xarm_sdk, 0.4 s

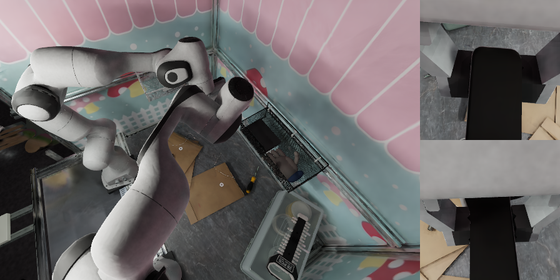R 465 61 503, 0 38 -92, 100 7 3, 21. L 461 107 492, 4 -36 -93, -99 -13 1, 25. Camera 232 -302 1087, 25 44 -86, 87 -49 0
right.set_servo_cartesian([464.5, 60.7, 503.1, 178.2, -22.4, 94.7])
right.set_gripper_position(231)
left.set_servo_cartesian([460.8, 107.4, 492.1, 179.6, -21.5, -82.7])
left.set_gripper_position(271)

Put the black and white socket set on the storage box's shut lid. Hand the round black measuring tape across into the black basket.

right.set_servo_cartesian([459.0, 64.4, 504.7, 179.1, -22.2, 94.9])
right.set_gripper_position(0)
left.set_servo_cartesian([464.6, 109.5, 492.3, 179.9, -21.6, -82.2])
left.set_gripper_position(612)
